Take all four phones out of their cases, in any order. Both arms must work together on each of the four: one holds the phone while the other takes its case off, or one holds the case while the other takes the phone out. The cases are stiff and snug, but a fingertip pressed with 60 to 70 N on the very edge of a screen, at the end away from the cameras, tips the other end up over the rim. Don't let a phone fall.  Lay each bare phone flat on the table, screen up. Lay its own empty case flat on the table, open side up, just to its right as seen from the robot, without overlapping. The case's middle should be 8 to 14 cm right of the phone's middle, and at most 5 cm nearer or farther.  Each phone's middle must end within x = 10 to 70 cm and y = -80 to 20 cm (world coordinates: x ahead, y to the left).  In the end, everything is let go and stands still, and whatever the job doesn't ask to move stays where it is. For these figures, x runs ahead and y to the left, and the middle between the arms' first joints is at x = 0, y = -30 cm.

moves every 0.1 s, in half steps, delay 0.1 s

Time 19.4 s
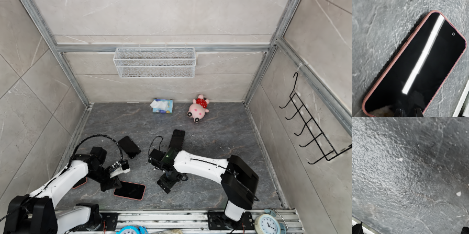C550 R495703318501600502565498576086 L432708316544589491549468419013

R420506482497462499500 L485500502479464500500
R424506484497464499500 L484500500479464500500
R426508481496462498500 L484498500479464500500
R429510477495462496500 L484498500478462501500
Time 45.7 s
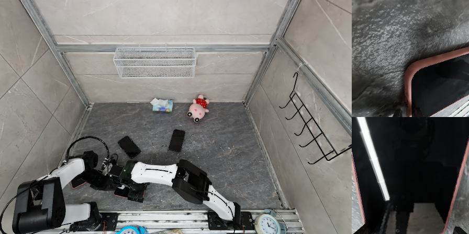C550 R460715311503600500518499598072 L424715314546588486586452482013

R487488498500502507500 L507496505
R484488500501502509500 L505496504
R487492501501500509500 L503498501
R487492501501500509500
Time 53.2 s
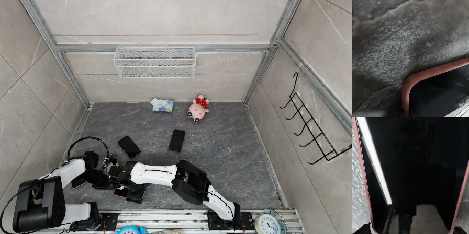C550 R459715310501600499520500598072 L425716316549587490585450486006

R498516501 L474552471493508523500
R502518499 L474552471493508523500
R503516498 L474552471493508523500
R505516497 L474552471493508523500
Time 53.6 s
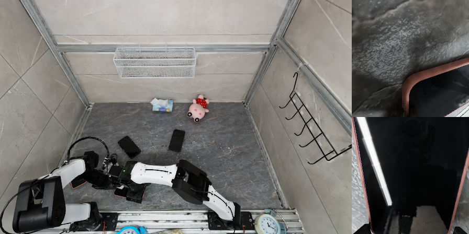C550 R458715310500600499520501598072 L425716316549587490585450486006

R505514497 L474552471493508523500
R505514497 L474552471493508523500
R505514497 L474552471493508523500
R505512497 L473552470493508523500
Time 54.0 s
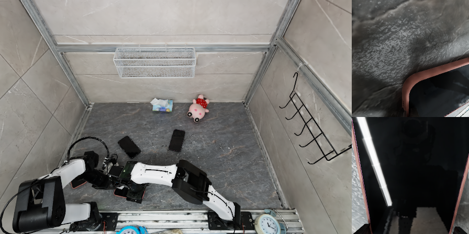C550 R458715310500600499520501598072 L425716316549587490585450486006

R506512499 L474552471493508523500
R505512497 L474552471493510523500
R505512497 L474552471493508523500
R506512499 L473552470493508523500
R506512499 L474552471493508523500
R508502498 L474552471493508523500
R511492496 L474552471493508523500
R511492496 L474552471493508523500
R511492496 L474552471493508523500
R511492498 L474552471493508523500
R508492498 L474552471493508523500
R508494498 L474552471493508523500
R508492498 L474552471493510523500
R508492498 L474552471493510523500
R508492498 L474552471493508523500
R508490498 L474552471493508523500
R508486498 L474552471493508523500
R508488498 L474552471493508523500
R508488498 L474552471493508523500
R508488498 L474552471493508523500
R508488498 L474552471493508523500
R508488498 L474552471493510523500
R508488498 L473552470493510523500
R508488498 L474552471493508523500
R508488498 L474552471493508523500
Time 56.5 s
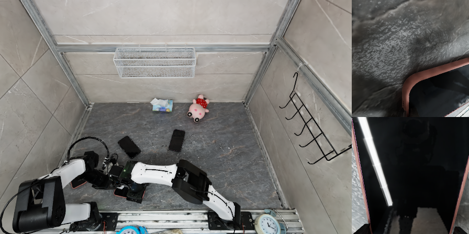C550 R458715310500600499520501598072 L425716316549587490585450486006

R506488499 L474552471493508523500
R503488501 L474552471493508523500
R497488502 L474552471493508523500
R492490502 L474552471493508523500
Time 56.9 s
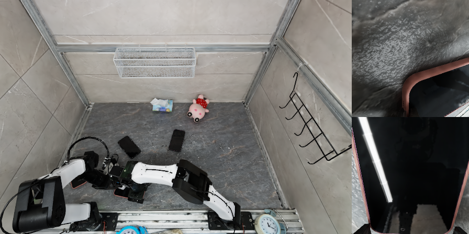C550 R461715310503600498520501598072 L425716316549587490585450486006

R489492502 L474552471493510523500
R490496503 L474552471493510523500
R490498503 L474552471493508523500
R490500503 L474552471493508523500
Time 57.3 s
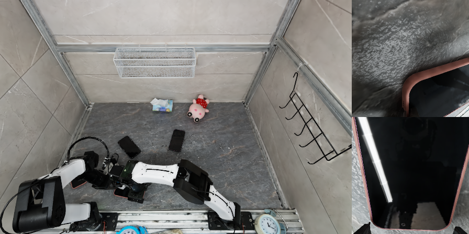C550 R460714310502600499520501598072 L425716316549587490585450486006

R492498502 L474552471493508523500
R492498502 L474552471493508523500
R494500501 L474552471493508523500
R494500501 L473552470493508523500
R496498500 L474552471493510523500
R497498502 L474552471493510523500
L474552471493508523500
R496502500 L474552471493508523500
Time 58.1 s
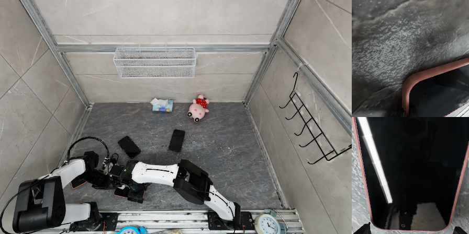C550 R460714310501600499520501598072 L425716316549587490585450486006

R495508499 L474552471493508523500
R496508498 L474552471493508523500
R499510498 L474552471493510523500
R501510497 L474552471493510523500
